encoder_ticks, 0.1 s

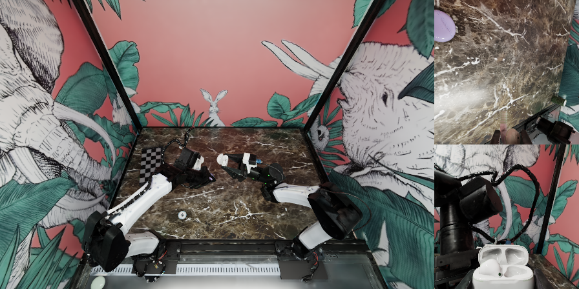R joints 34 90 36 76 -41 6, 271 14 292, 22 93 28, 95 -27 15, 49. L joints -30 74 59 -40 25 -49, 245 74 182, 23 -64 -74, 8 -74 67, 16. Camera -126 53 887, 63 -1 -77, 0 -100 0
2433,3077,2461,2915,1581,2116,49,1707,2885,2715,1598,2333,1491,16

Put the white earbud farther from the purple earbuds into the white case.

2457,3185,2568,2946,1554,2142,38,1793,2863,2859,1414,2341,1301,13
